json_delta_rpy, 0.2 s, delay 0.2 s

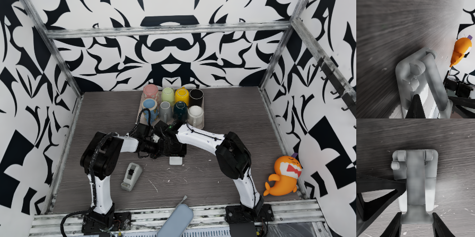R 273 1 58, 7 -2 -100, -8 -100 1, 41. L 301 25 20, -7 -86 -51, -7 -51 86, 0. Camera -161 16 983, 57 -3 -82, -6 -100 0

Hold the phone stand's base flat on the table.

{"right": {"position": {"x": 9.5, "y": 0.2, "z": 8.5}, "grip": 0.39}, "left": {"position": {"x": 0.0, "y": -0.4, "z": 0.1}, "rotation": {"roll": -0.3, "pitch": -0.1, "yaw": 0.1}}}
